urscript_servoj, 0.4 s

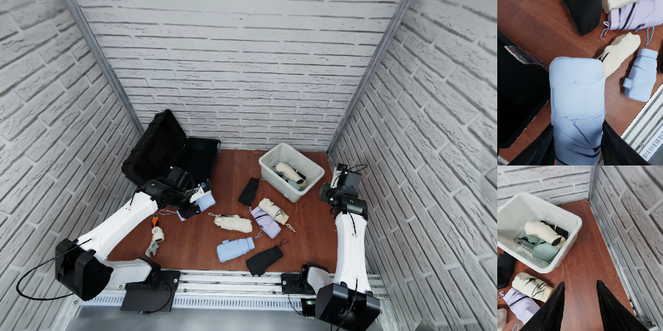R joints -17 61 63 -48 -1 -2, 296 -392 250, 66 -19 -73, -26 -96 1, 45. L joints -24 74 63 -58 10 29, 250 160 170, 25 -29 -92, -82 -57 -4, 50. Camera -120 -50 915, 63 -1 -78, 2 -100 3
servoj([-0.2928, 1.0728, 1.0982, -0.8314, -0.0249, -0.0282]) # right
rq_move(134) # right
servoj([-0.4154, 1.2939, 1.1067, -1.0109, 0.1667, 0.5128]) # left
rq_move(120) # left

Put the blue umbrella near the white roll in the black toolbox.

rq_move(132) # right
servoj([-0.2632, 1.6241, 1.4972, -0.9462, 0.0756, 0.3990]) # left
rq_move(233) # left
